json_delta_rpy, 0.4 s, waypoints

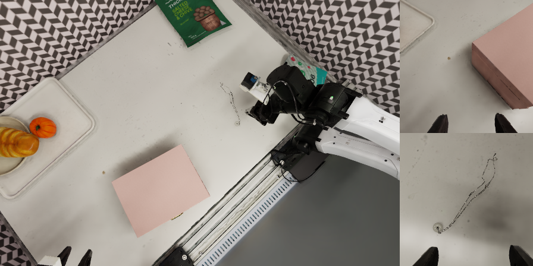R 198 -259 96, 47 13 -87, 27 -96 0, 63. L 208 346 196, 50 -60 -62, -76 -64 0, 43. Camera 155 17 752, 13 -13 -98, -67 -74 1

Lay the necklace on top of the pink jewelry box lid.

{"right": {"position": {"x": 7.9, "y": 3.6, "z": -9.9}, "rotation": {"roll": -0.3, "pitch": 4.6, "yaw": -5.9}, "grip": 0.47}, "left": {"rotation": {"roll": 0.0, "pitch": 0.0, "yaw": 0.1}, "grip": 0.49}}
